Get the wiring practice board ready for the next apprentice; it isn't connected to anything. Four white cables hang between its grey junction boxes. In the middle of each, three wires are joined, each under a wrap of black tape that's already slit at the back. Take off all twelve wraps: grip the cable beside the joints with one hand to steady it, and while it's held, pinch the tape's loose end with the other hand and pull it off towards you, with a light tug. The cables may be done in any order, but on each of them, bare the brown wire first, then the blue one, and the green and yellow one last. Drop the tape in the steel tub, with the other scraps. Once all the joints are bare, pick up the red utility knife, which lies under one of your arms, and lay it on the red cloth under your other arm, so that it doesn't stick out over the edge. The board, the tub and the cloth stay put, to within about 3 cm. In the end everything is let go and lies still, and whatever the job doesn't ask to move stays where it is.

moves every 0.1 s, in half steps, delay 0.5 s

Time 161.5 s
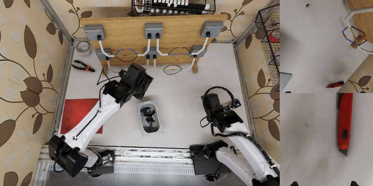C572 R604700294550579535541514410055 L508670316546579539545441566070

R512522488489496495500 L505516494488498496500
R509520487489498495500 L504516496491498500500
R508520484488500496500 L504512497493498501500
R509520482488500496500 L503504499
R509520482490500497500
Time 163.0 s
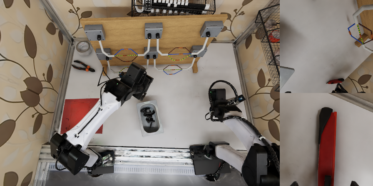C572 R617708297561575526540498408055 L509672314548581533543445572070

R495514502
R495514502504504500500
R494514504
R492514507506502501500
R492514507506502501500
R493514505505502503500
R495514506
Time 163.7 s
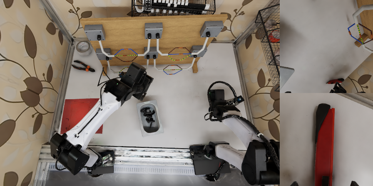C572 R617711296562575524539497408055 L509672314548581533543445572070

R495514506
R495516506
R493516505
R493514505
R495516506
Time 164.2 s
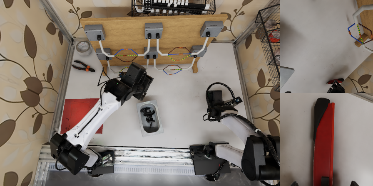C572 R617714296562575524538497408055 L509672314548581533543445572070

R495518506
R496516504
R495516506
R495516506
R492518503
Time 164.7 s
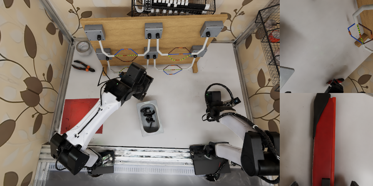C572 R617717296562575524538497408055 L509672314548581533543445572070

R491522496
R500500500500500500500
R500500500500500500500
hold
R496502500
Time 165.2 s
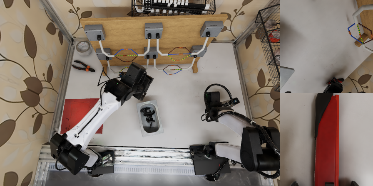C572 R617719297564573526538500407055 L509672314548581533543445571070

R496502500499498502460
R496500500499498502460
R496500498499498502464
R496500500499498502477
R496500498499500502477
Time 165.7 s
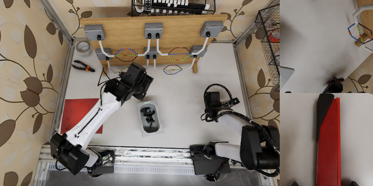C572 R617719298564572526537500407055 L509672314548581533543445571070

R498500499499500502477
R498490495497500501490
R499478493495500502490
R487452494494492499490
R479428503494484499490
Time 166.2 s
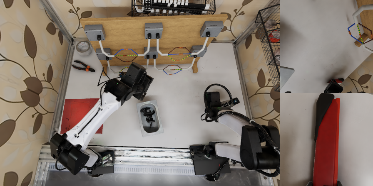C572 R618719298564572526537500407023 L509672314548581533543445571070

R447418516494460495490
R425422521489440490490
R395440524485418486490
R379450527482404482490
R368452533486398479490
R363450537487394480490
